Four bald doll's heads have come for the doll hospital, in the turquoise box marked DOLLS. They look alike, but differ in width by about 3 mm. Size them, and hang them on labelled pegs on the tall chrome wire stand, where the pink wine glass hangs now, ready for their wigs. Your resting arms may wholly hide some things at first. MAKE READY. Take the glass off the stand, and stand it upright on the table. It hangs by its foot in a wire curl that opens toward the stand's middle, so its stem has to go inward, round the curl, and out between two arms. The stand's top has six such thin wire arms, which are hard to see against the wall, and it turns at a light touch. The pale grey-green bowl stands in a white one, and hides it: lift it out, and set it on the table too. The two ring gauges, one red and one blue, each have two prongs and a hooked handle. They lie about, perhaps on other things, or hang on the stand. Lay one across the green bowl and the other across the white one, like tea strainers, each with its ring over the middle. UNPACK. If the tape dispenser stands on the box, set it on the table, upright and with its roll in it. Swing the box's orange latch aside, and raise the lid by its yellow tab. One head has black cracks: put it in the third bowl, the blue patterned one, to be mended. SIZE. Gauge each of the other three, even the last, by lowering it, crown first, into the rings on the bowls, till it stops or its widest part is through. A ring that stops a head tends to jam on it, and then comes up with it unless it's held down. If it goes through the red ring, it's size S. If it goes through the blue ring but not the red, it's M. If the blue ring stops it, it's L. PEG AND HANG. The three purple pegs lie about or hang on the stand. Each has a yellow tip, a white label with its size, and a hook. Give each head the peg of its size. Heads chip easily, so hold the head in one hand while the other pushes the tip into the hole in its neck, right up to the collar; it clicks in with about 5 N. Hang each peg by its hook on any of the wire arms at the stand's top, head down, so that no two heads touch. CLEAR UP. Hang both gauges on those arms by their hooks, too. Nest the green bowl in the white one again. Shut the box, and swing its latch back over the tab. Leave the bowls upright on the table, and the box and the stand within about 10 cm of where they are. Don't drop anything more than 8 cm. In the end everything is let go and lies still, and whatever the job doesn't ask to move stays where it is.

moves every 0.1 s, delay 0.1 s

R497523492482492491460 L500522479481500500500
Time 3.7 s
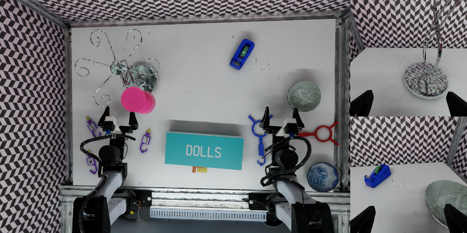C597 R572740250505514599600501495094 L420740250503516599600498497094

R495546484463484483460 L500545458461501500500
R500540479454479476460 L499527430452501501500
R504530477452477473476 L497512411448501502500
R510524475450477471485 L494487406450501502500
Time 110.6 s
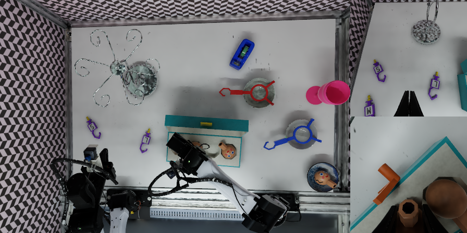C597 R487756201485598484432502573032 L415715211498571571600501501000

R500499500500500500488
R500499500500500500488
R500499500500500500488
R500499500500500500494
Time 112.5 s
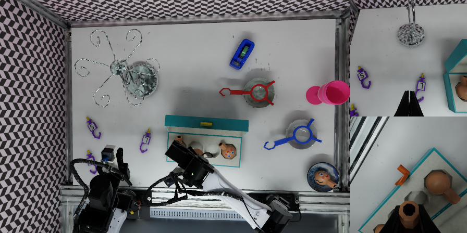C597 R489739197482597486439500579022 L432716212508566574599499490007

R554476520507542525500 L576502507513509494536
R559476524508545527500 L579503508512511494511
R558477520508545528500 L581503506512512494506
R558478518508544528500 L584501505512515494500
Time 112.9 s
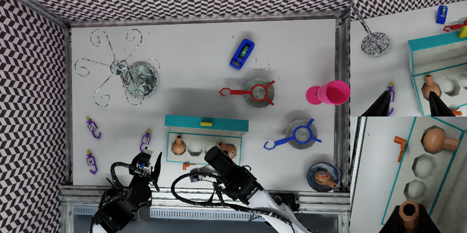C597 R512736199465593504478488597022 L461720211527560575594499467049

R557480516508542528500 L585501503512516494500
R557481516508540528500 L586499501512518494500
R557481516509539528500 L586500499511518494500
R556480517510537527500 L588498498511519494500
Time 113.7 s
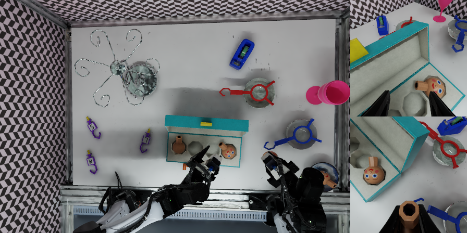C597 R560731207460570560576489564022 L515732210556552565573506432049

R553479520514530517500 L588506497501526497500
R548482517513526513500 L586510496499527497500
R533485513511518508500 L582516497498527497500
R524487510509512504500 L578521499498526497500
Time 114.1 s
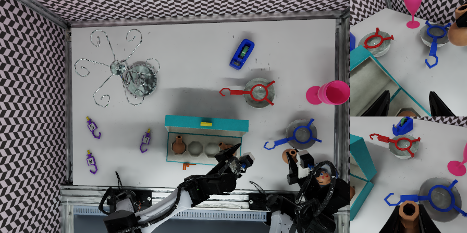C597 R579729211477561576596500529022 L542736211569552550556505417049

R513488508508506501500 L566524500498523497500
R507490507507501499500 L555525504498519497500
R503490506507499498500 L537520506499512497500
R502490506507499498500 L526515507500507497500
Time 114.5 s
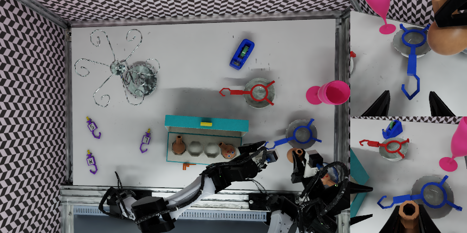C597 R583729212482560578598503520022 L562745212578552533539501408049

R502489506507499498500 L514507504500504498500
R501489506507498498500 L509501503501503498500
R501489506508498498500 L505498503501502498500
R501490505507499498500 L504500503
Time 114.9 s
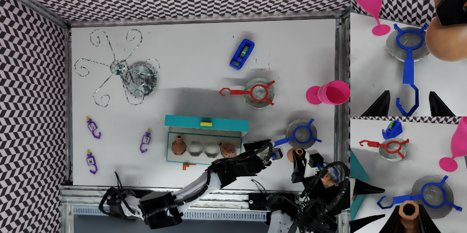C597 R583729212482559579598503521022 L567748213580552530535500406049

R501492504505499498500 L503501503
R501495503503499499500 L503501503
R500497501 L503501503
R500498500 L502501502
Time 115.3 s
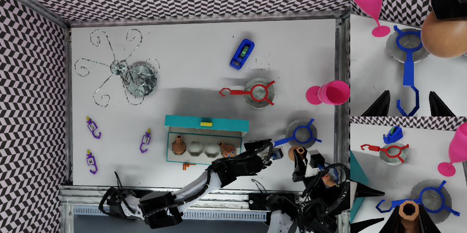C597 R584727213481555581598501522022 L567748214580551530535500406049

hold
hold
hold
hold
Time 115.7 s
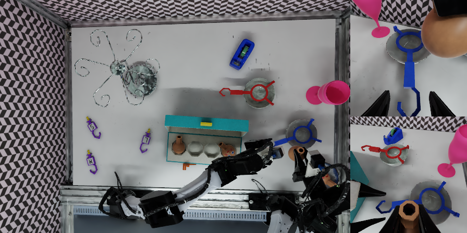C597 R583727214481555582598501522022 L567748214581551529534500406049

hold
R508496512506499498500
R515492524513498497500
R522494532517498497500 L500502499
R525500534516498499500 L500503499
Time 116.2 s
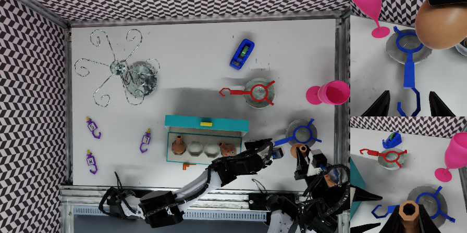C597 R586726217481550585597498522022 L567748214581551529534500406049

R526503533515499500500 L507509502499500501500
R525502532514500499500 L514515505
R520507525511500499500 L518518506
R516508519509500498500 L516519505499500503500
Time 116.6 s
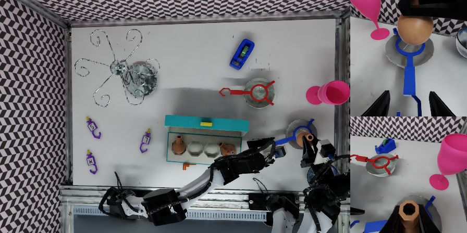C597 R594733227480542589597500522022 L572750216582549530534500406049

R510511510506501498500 L513516504498500503500
R506514505503501499500 L513512503
R503513502 L507508501499500502500
R502513502 L501507499
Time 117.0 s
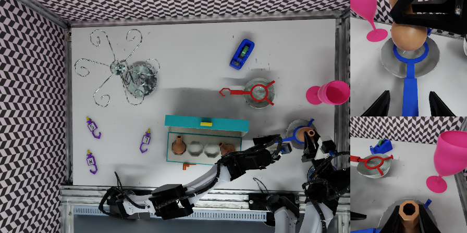C597 R596737229480539590598499522022 L577753218582549530534500406049

R502513501500501500500 L497507497
R501513501 L497507497
R500515500499501501500 L497506497
R499519498497501503500 L497506497
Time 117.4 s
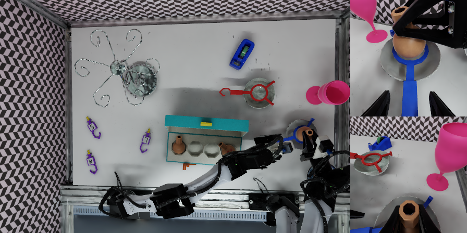C597 R596741229480539590598499522022 L577753218582549530534500406049

R499515498497501503500 L497506497
R499512498497501502500 L498504498
R499512497496502503500 L499503499
R499512497496502503500 L499502500
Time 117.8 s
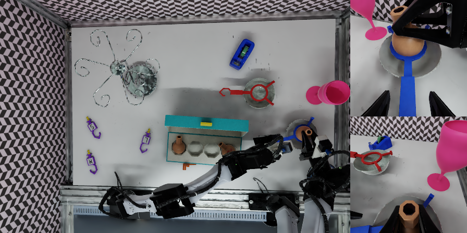C597 R596742229480538590597498523022 L577754218581551529534500406049

R499512497496502503500
R499512497496502503500
R499512497496502503500
R499512497495502503500
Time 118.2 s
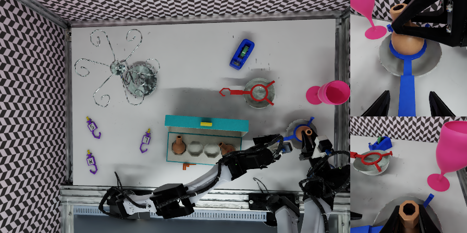C597 R596742229480537591597498523022 L576754218581551529534500406049

R500512497495502502500
R500511496495502502500
R500511496495502502500
R500511496495502502500
R500511496495501502500
R500510496496501502500
R500509497496501502500
R499509497496501502500
R499508497496501502500
R499508497496501502500
R499509497496501502500
R500509497496501502500
R500509497496501502500
R500508497496501502500
R499508497496501502500
R499508497496501502500
R499508497496501502500
R500509497496501502500 L500500500500500499460
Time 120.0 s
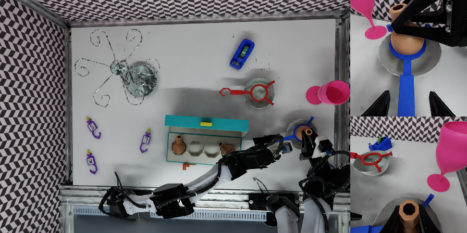C597 R596742229480537591597498523022 L576754218581551529534500406049

R500509497496501502500 L500500500500500500460
R500509497496501502500 L500500500500500500468
R499508497496501502500 L500500499500501500470
R499508497496501502500 L500500499500501500470
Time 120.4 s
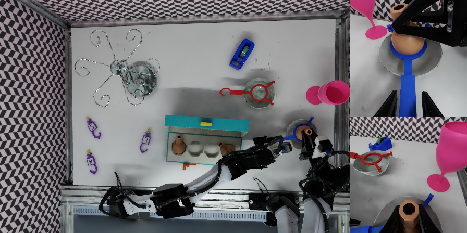C597 R596742229479537591597498523022 L576754218580551530534500406030

R499508497496501502500 L500500499500501500470
R500509497496501502500
R500509497496502502500
R500509497496501502500
R500508497496501502500
R500509497496502502500
R499508497496501502500
R499508497496501502500
R500509496496502502500
R500509497496501502500
R500510497496501502500
R500509497496501502500
R499508497496501502500
R499508497496501502500
R499508497496501502500
R498505495494501503500
R496502493493501505500
R497496494493501505500
R496490495495501504500
R496484497498499502500 L499500503
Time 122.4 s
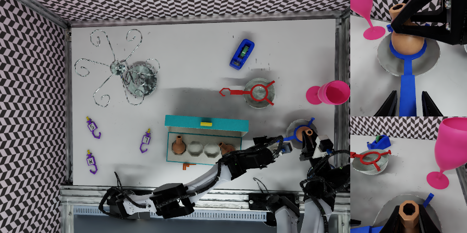C597 R596742228481540590598500520022 L577754217581551527532500405030

R496478500 L498500504500497500490
R496477502504497500500 L498500505500496500514
R495477504506495499500 L498500505501496500512
R495477504507495498500 L498499505501496500511
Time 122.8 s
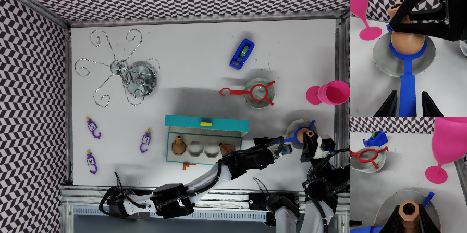C597 R597742227483546587598504517022 L577755216582551526531499405036

R496476505508495497500 L500498503
R496476506508495497500 L501497502
R497475506508495497500 L501496501
R497475506508495497500 L501497501
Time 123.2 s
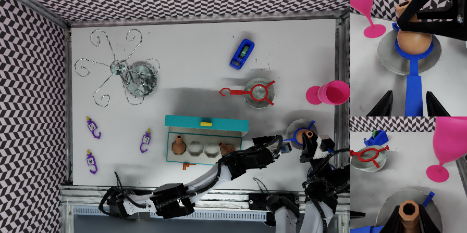C597 R597743227483546587598505517022 L576755217581552529534500406041

R498476506508496497500 L501497500
R499478507508496496500 L502497499
R501484506506498497500 L501497499
R502490504504499497500 L501497500
